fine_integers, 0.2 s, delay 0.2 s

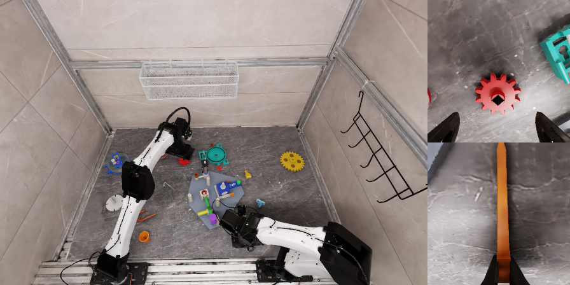R 109 -163 17, 13 0 -99, 4 -100 0, 12. L 503 108 55, 16 -7 -99, -37 -93 0, 82. Camera -104 -50 896, 64 0 -77, -2 -100 -1
10924,-16261,1711,-31321,-661,-2025,1244,50286,10778,5454,30379,-5901,2583,8216

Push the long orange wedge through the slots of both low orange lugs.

10289,-17393,2991,-31767,-1341,-1616,0,50251,10792,5393,30385,-5902,2554,8285
